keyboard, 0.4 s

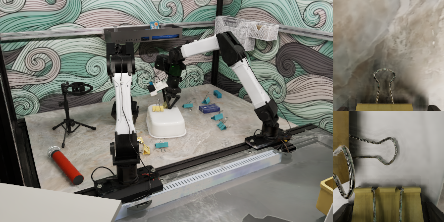R 11 523 1302, -19 98 -5, -21 1 98, 61. L -181 585 1248, -1 97 26, 100 1 -2, 73. Camera 603, 0 39 92, 100 0 0

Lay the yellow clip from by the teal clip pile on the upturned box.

L> r1 x3
